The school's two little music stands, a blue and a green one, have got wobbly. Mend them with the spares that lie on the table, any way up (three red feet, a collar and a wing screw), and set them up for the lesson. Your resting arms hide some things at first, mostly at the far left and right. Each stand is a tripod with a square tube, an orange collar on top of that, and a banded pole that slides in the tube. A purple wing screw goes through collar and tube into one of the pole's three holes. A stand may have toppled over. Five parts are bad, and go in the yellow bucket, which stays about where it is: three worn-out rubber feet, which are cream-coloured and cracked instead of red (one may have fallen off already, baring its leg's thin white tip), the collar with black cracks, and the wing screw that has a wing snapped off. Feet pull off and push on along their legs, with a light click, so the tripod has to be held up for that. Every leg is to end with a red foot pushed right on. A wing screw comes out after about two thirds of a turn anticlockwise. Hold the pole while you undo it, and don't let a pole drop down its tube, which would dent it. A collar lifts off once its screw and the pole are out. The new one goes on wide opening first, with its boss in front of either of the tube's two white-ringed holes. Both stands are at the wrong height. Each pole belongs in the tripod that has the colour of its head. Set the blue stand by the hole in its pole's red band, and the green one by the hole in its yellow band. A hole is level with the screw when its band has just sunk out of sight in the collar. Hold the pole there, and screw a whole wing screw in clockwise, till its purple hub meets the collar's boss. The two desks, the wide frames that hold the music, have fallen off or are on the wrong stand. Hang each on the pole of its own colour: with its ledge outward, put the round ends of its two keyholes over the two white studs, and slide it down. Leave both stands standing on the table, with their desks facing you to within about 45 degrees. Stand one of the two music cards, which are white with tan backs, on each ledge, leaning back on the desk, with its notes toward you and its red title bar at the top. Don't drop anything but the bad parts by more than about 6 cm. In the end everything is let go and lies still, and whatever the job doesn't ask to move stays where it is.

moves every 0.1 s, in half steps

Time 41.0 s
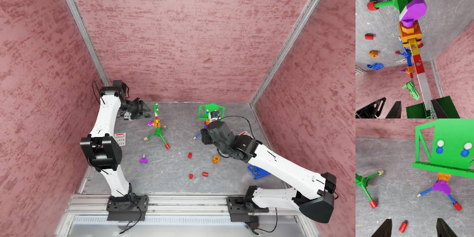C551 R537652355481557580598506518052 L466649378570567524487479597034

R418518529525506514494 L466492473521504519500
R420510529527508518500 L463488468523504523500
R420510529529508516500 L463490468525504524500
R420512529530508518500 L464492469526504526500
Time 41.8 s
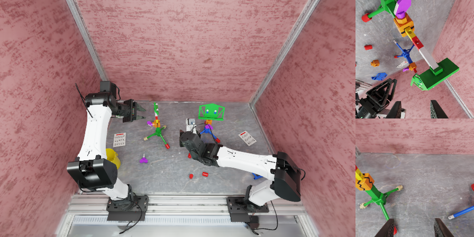C551 R511664362478538590598510520048 L462638367564565540497451587034

R431520531533510509500 L463500475525502529500
R430518530533508509500 L463502475525502529500
R432516528533508509500 L464504474525500529500
R430512530531508510500 L465504475525500529500
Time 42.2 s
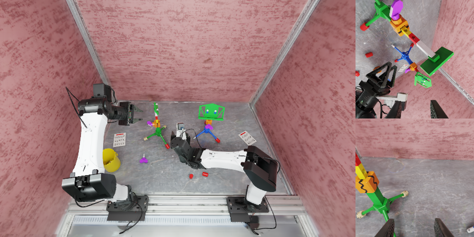C551 R500674367479528594598507520048 L460634362560564548504438578034

R426504530532508511500 L467506477525500529500
R425500529532508511500 L463506479524498530500
R428508526530506508500 L463508479525498532500
R431516524528506502500 L465508478525498532500
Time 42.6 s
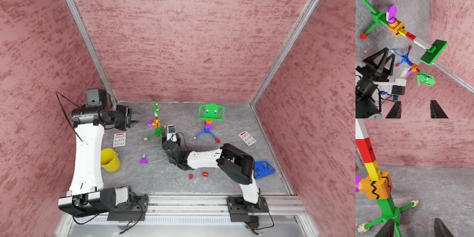C551 R488680371480516597598506519048 L458631356556561555511428569034

R436518521526506502500 L466510480522498531500
R456506514520506501500 L470512492516496526500
R465504510518504502500 L469516498512496524500
R469500508516504501500 L471520501511496522500
